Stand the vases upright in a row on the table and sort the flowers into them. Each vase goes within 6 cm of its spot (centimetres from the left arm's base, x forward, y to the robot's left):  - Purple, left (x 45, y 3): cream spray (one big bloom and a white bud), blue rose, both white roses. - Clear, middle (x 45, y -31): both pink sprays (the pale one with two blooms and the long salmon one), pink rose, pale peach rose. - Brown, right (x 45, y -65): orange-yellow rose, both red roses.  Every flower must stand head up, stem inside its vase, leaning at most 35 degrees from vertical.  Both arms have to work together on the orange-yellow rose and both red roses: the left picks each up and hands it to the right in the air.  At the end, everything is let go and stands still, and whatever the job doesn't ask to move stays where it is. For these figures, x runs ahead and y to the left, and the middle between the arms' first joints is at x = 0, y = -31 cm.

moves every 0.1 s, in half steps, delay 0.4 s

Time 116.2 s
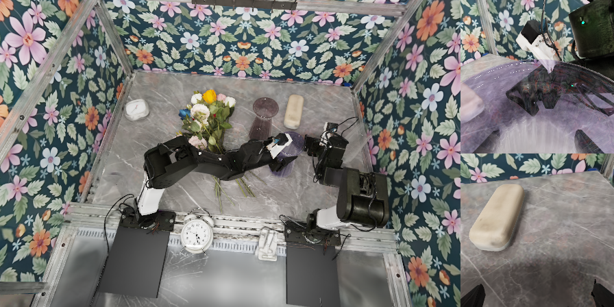C562 R594718384506545589599509489094 L560698359591517539539500408068

L498522500496500506490
L498522500496500506490
L496522500496500506490
L496522498496500506490
L496522498496500506490
L496522498496500506490
L496522500496500506490
L496498498498500502490
L496472498500500498490
L492446501500498498490
L486418503
R498490498 L463400509500490498490
R496478498 L443384514504484494490
R494474496 L439376520507480487490
R483470493498498500500 L426364531511476481490
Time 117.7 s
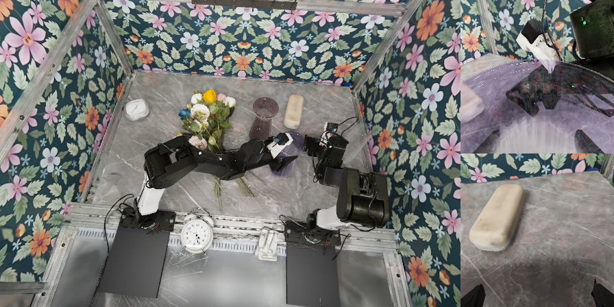C562 R594718384506545589599509489094 L561697359590520539540500408068

R483490491494498500500 L446364530514480475490
R475486488494496502500 L438352535518476471490
R479500489492496503500 L458352529519482465490
R483506491492498503500 L470352522521486462490
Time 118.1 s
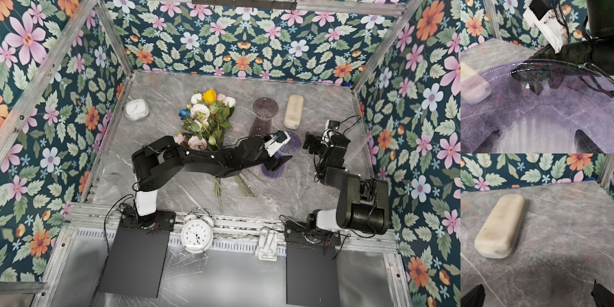C562 R594711385506541591599509489094 L553697359585533542544500410068

R492512495492500503500 L485350519523490460490
R492518497492500503500 L493350515523494460490
R494514498494500502500 L493350515523494460490
R494512498 L493350515523494460490
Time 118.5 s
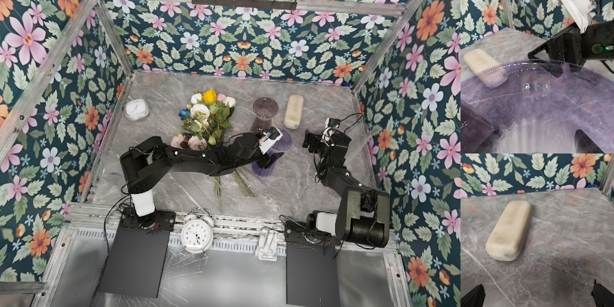C562 R592708384504540592599508492094 L546697362580537547550501414068

R496510498 L497352514523496458490
R486490495498500500500 L475344520523490458490
R488488497 L479360516521492462490
R465476492504492500500 L461374521520486466490
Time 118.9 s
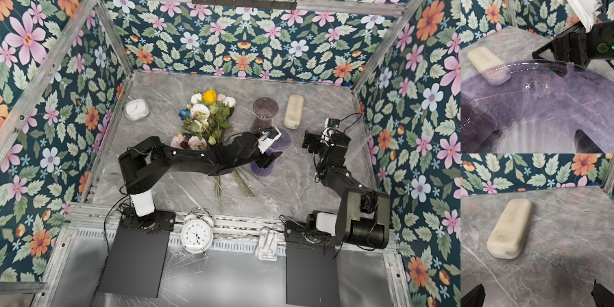C562 R591709383504542591599509492094 L545696362579538548552501415068

R451472489510486499500 L450396524516484475490
R431470487512480497500 L434410529513480479490
R451484487508486497500 L452422524511484481490
R451496482506486498500 L450420524513484481490
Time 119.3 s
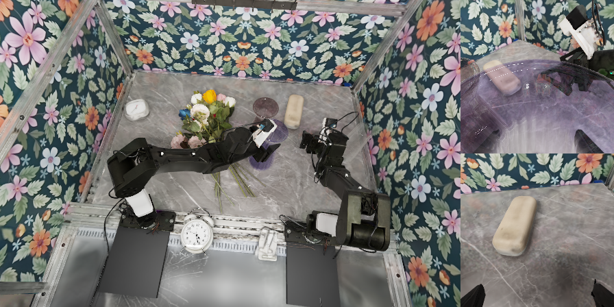C562 R588707383502542591599509494094 L541683365579528554556501417068

R444502478508484497500 L447422522511484481490
R424498475512478497500 L434424525511482483490
R449496482510484497500 L451428522511486481490
R451488486514484497500 L448428524511484481490
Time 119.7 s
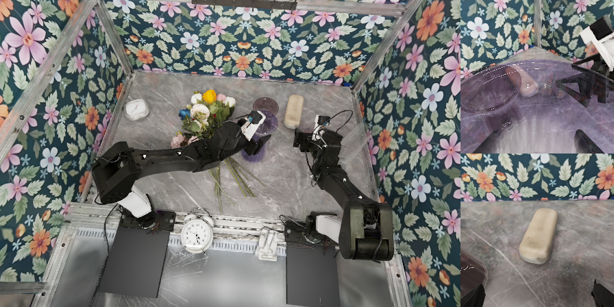C562 R578701383493536593600508504094 L531678369573527563564502423068

R445482486518484497500 L446432524511484483490
R424480481520476497500 L432434529509482483490
R447486486516484497500 L450438524511486483490
R455482487518486497500 L450438526511486483490
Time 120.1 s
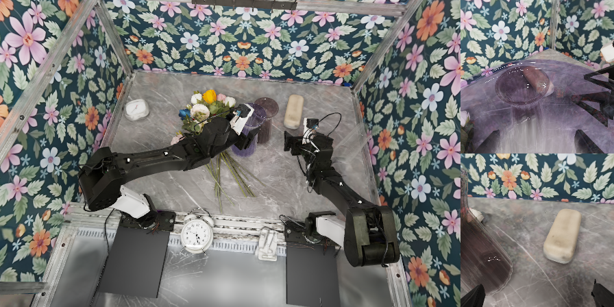C562 R568700380482533593598508516094 L521673372567526569571503430068

R451484487518486497500 L448442524511486483490
R437484485520480495500 L434442529509482485490
R457492489514486495500 L451444522511488483490
R475498492512492495500 L452444524511488483490
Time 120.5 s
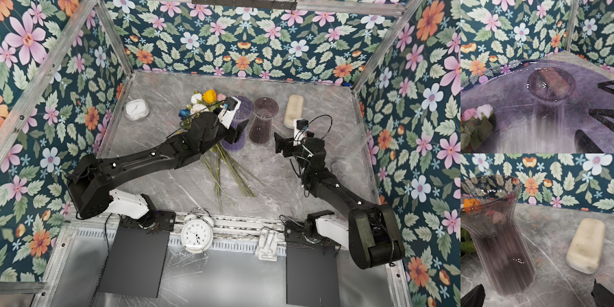C562 R556698378472527592596507528094 L510669376560526575577504437068

R483498493510496495500 L448448526513488483490
R479500491510494495500 L434450533511484485490
R485504493508496495500 L456450523511490485490
R498506496506498496500 L459448521513492485490
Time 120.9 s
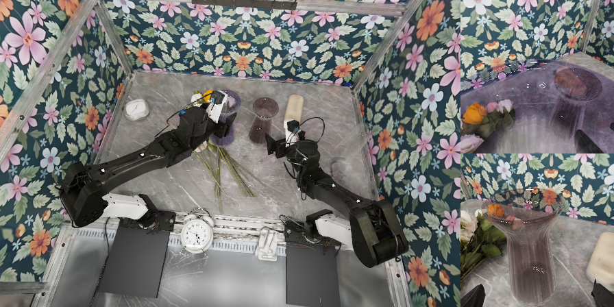C562 R547695377463521590593504537094 L499667380553526581583504445068

R504508498 L456452523513492485490
R506508498 L440452532515488485490
R506508498 L456452525515492485490
R506508498 L460456525515494487490
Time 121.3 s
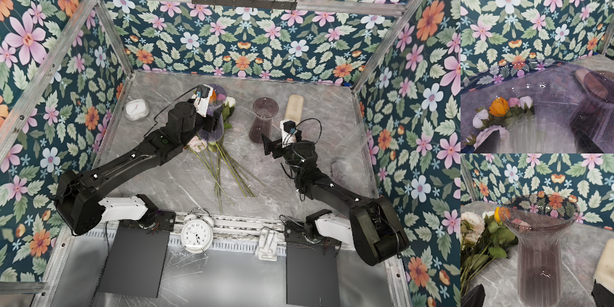C562 R544694376460519590592503540094 L488666385544527586589504454068

R506508496 L458458527515494487490
R504508498 L444460532515490487490
L460458525517494489490
L464458525517494489490
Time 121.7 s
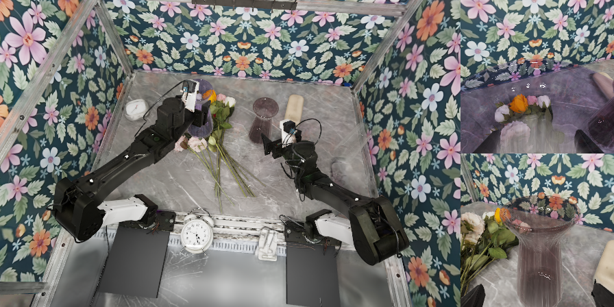C562 R544694376460519590592502540094 L476665389535527590593503463068

L460460529519496491490
L446462536519492491490
L460460531519494491490
L466458533524496492490
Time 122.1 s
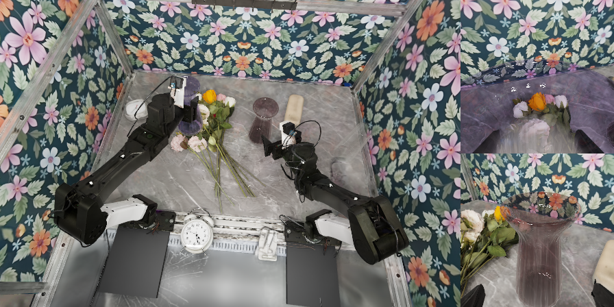C562 R544695376460518590591500540094 L465666393526528592596502472068

L465462537524496492490
L451468546524494492490
L465462541524496494490
L467466544526496494490
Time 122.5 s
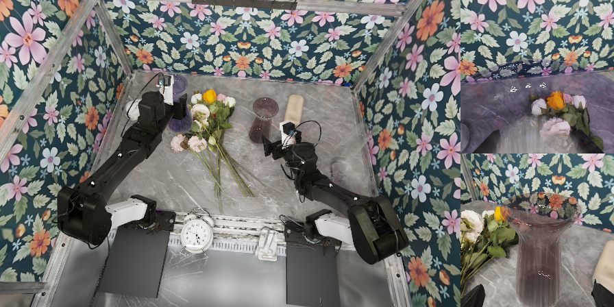C562 R544695376460518590591500540094 L454668397518529594598502481068

L467468546528498494490
L454472553528496494490
L465466545528496496490
L467466544528496498490
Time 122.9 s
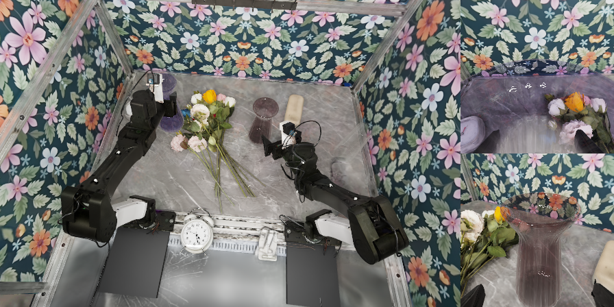C562 R544695376460518590591500540094 L444671400509530595599501490068

L465466549530498498490
L452472556530494498490
L461468547528496500490
L467478542528496500490
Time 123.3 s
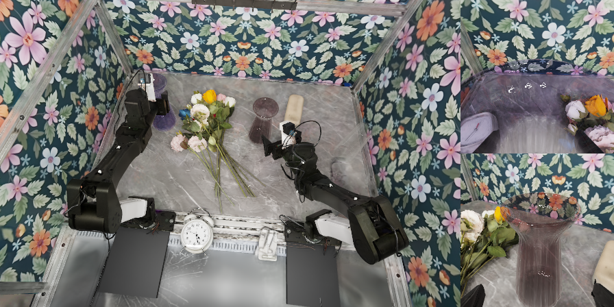C562 R544695376460518590591500540094 L435676405502531595600501497068

L471482544530498502490
L471484544530498502490
L481502537528500502490
L494512530530504502490
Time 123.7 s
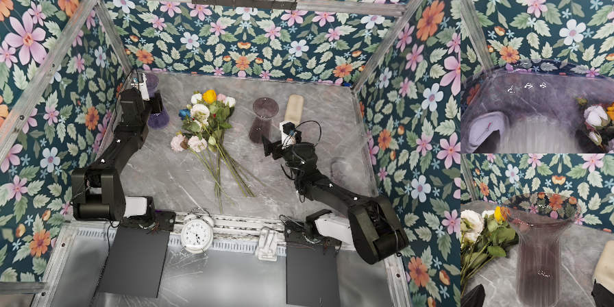C562 R544695376460518590591500540094 L426681409496531595600500504068

L504496528532506502490
L506494526532506502490
L508480524534506502490
L510476525536506501490
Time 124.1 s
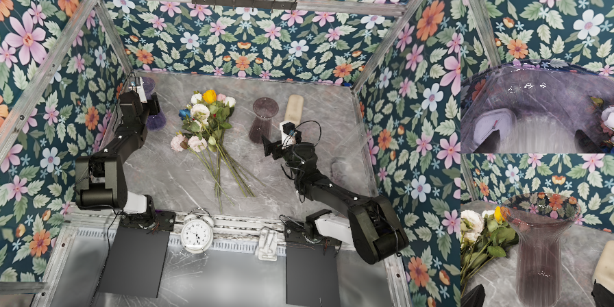C562 R544695376460518590591500540094 L421690411492532594600500508068

L510476521532506502490
L509486519526506502490
L509494515520506503490
L511496513518506501490
